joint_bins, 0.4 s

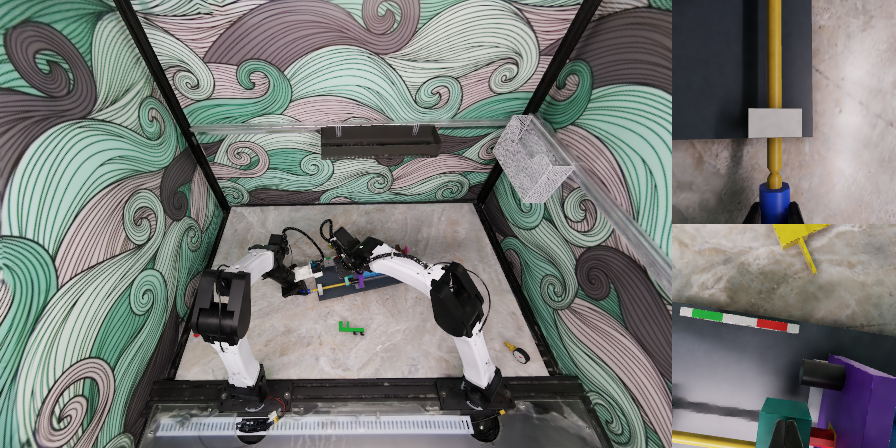R joints 46 123 100 -44 10 23, 373 40 88, 40 15 -90, 36 -93 0, 0. L joints -6 105 64 -48 28 68, 305 186 45, -3 -49 -87, -96 -22 15, 16. Camera -114 61 905, 64 1 -77, -1 -100 -2

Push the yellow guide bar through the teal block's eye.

128 128 128 128 128 128 0 128 128 127 129 128 128 0
